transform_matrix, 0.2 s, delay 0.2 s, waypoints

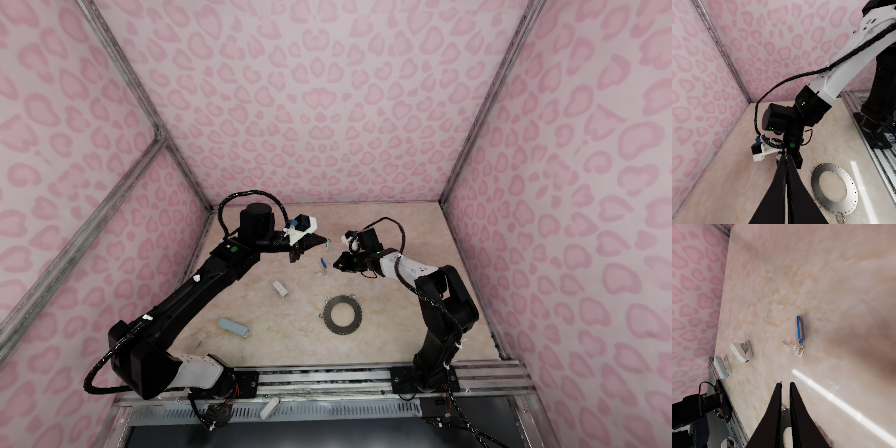R 357 -49 89, 25 71 -66, 26 -70 -66, 9. L 298 -6 331, 20 -94 -28, -97 -15 -19, 2. Camera -101 -45 888, 63 0 -77, -2 -100 -1
right matrix: 0.933 0.260 0.248 0.357 0.006 -0.700 0.714 -0.049 0.359 -0.665 -0.655 0.089; gripper: 0.009
left matrix: -0.134 -0.970 0.201 0.298 -0.313 -0.151 -0.938 -0.006 0.940 -0.189 -0.283 0.331; gripper: 0.002

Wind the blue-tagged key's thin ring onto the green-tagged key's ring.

right matrix: 0.935 0.241 0.259 0.360 -0.016 -0.704 0.710 -0.046 0.353 -0.668 -0.655 0.074; gripper: 0.008
left matrix: -0.138 -0.972 0.192 0.295 -0.308 -0.142 -0.941 -0.001 0.941 -0.189 -0.280 0.334; gripper: 0.000
